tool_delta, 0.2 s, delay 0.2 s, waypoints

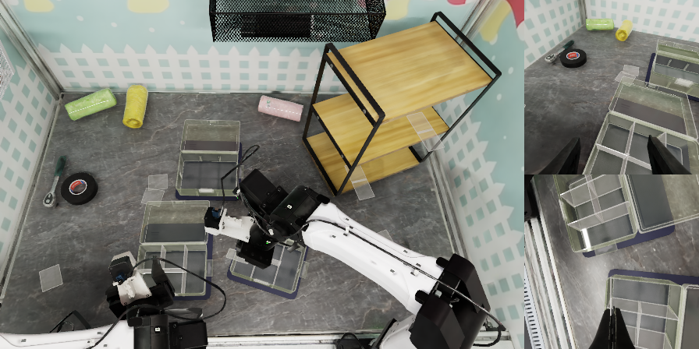R -12 728 204, -43 90 -10, 22 21 95, 1. L -220 733 168, -30 41 86, 93 -4 35, 63. Camera 863, 4 88 47, 100 -4 0

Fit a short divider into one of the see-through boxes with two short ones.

R477532516474499499499 L504456528521494484501
